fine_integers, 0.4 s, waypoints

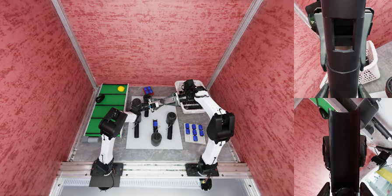R 375 -80 244, -2 93 -37, -74 -27 -62, 35. L 391 -53 213, 22 -96 14, -74 -26 -62, 34. Camera -119 57 893, 63 0 -78, 0 -100 1
37502,-7964,24398,-18323,7896,5642,3456,39118,-5256,21341,9549,-15135,19408,3449

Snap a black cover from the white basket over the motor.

37423,-7945,24373,-18326,7913,5670,5818,39037,-5233,21326,9543,-15103,19418,0
